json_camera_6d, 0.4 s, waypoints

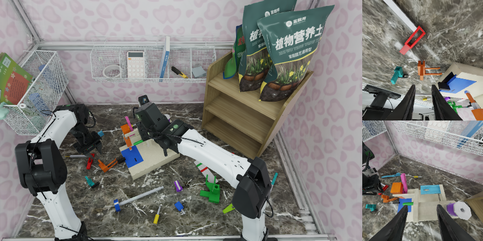R -125 11 790, -36 -17 91, 89 -35 29, 56. L -371 150 901, 16 73 66, 69 -56 46, 29. Camera 879, -1 -64 -77
{"right": {"position": [-0.125, 0.011, 0.790], "rotation": [-0.267, -0.922, -0.281, 0.892, -0.347, 0.290], "gripper": 0.056}, "left": {"position": [-0.371, 0.150, 0.901], "rotation": [-0.708, -0.383, 0.593, 0.688, -0.565, 0.456], "gripper": 0.029}}

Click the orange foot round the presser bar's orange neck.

{"right": {"position": [-0.125, 0.011, 0.790], "rotation": [-0.267, -0.922, -0.280, 0.891, -0.347, 0.292], "gripper": 0.056}, "left": {"position": [-0.377, 0.152, 0.904], "rotation": [-0.702, -0.324, 0.634, 0.681, -0.564, 0.466], "gripper": 0.029}}
